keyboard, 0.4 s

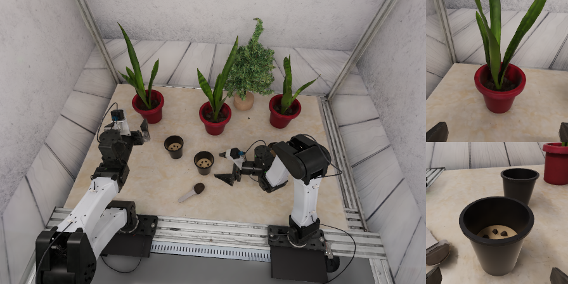R 40 814 417, -96 20 19, 21 3 98, 95. L -291 658 513, 0 17 98, 100 -4 1, 95. Camera 881, 1 84 55, 100 -1 0

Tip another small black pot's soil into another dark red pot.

R> r1
